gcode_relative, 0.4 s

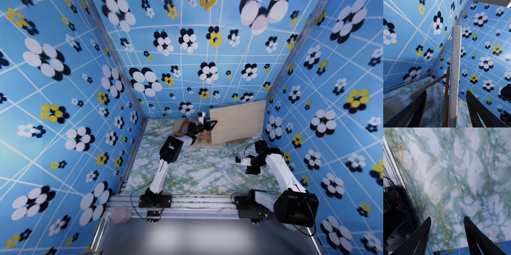R 180 -291 120, 4 20 -98, 97 -22 -1, 60. L 507 -94 234, 41 -88 26, -84 -25 49, 69. Camera -114 48 905, 64 3 -77, 1 -100 -3

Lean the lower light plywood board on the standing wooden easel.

T1 G91 G1 X0.0 Y0.0 Z0.0 A0.0 B0.0 C0.0 S60.3
T2 G91 G1 X-13.2 Y45.9 Z10.0 A-0.8 B-0.1 C-0.2 S70.2
